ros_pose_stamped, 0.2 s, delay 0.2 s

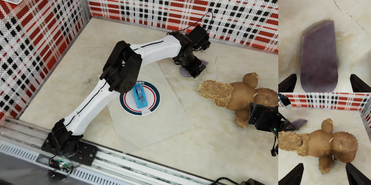R 271 -304 173, 85 10 -52, 12 -99 -1, 75. L 493 -61 41, 39 -28 -88, -59 -81 0, 92. Camera -125 -3 708, 52 16 -84, 29 -96 0
right_pose: {position: {x: 0.2714, y: -0.3039, z: 0.1728}, orientation: {x: -0.870, y: -0.049, z: -0.489, w: 0.031}}
right_gripper: {position: 0.0749}
left_pose: {position: {x: 0.4928, y: -0.0614, z: 0.0409}, orientation: {x: 0.920, y: -0.302, z: 0.237, w: 0.077}}
left_gripper: {position: 0.0917}

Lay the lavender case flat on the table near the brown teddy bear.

right_pose: {position: {x: 0.2714, y: -0.3039, z: 0.1727}, orientation: {x: -0.870, y: -0.049, z: -0.489, w: 0.031}}
right_gripper: {position: 0.0762}
left_pose: {position: {x: 0.4779, y: -0.0501, z: 0.1208}, orientation: {x: 0.913, y: -0.299, z: 0.265, w: 0.086}}
left_gripper: {position: 0.0926}
